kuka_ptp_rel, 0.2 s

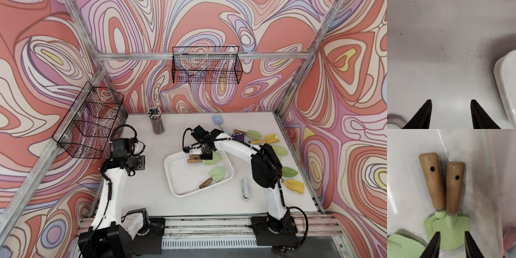R joints 44 121 99 -54 6 -46, 345 7 78, 24 9 -97, 97 -1 24, 32. L joints 11 61 51 -52 4 8, 257 340 163, 48 2 -88, 4 -100 0, 50. Camera -122 64 892, 63 0 -78, -1 -100 -1

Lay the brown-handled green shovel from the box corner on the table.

R: PTP_REL {A1 -0.69, A2 0.18, A3 -4.86, A4 6.72, A5 -1.78, A6 0.23}
R: GRIP(31.0)
L: GRIP(49.8)
